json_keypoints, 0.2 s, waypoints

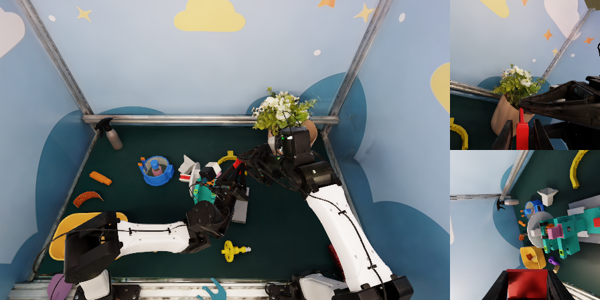R 306 -125 321, 48 71 -52, -26 -45 -85, 43. L 289 -103 319, 91 -35 23, -42 -74 53, 24. Camera -117 -63 898, 63 0 -77, 0 -100 0
{"right": {"points": [248.2, -209.3, 384.0, 313.9, -110.4, 348.1, 297.6, -138.9, 294.6]}, "left": {"points": [180.4, -61.7, 291.2, 280.3, -119.2, 330.8, 298.5, -87.1, 307.7]}}

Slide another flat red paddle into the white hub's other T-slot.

{"right": {"points": [247.6, -208.7, 383.3, 307.8, -119.6, 329.2, 302.5, -128.7, 312.1]}, "left": {"points": [181.3, -63.5, 291.2, 281.3, -122.3, 329.0, 299.7, -89.5, 305.0]}}
